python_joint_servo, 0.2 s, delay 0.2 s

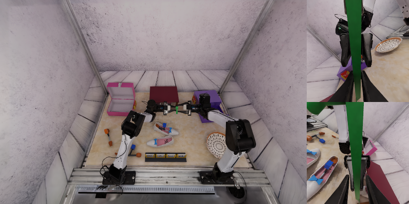R joints 9 102 65 6 -70 -64, 397 -89 211, 17 97 -17, 82 -4 57, 36. L joints -27 139 87 69 69 18, 417 -79 178, -12 -99 9, -82 5 -57, 13. Camera -139 71 902, 65 2 -76, 0 -100 -2
right.servo_j([0.152, 1.787, 1.138, 0.113, -1.226, -1.118])
right.gripper.move(0.036)
left.servo_j([-0.464, 2.423, 1.526, 1.205, 1.209, 0.316])
left.gripper.move(0.013)

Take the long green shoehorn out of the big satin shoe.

right.servo_j([0.181, 1.812, 1.130, 0.186, -1.184, -1.073])
left.servo_j([-0.465, 2.419, 1.522, 1.208, 1.209, 0.315])
left.gripper.move(0.000)
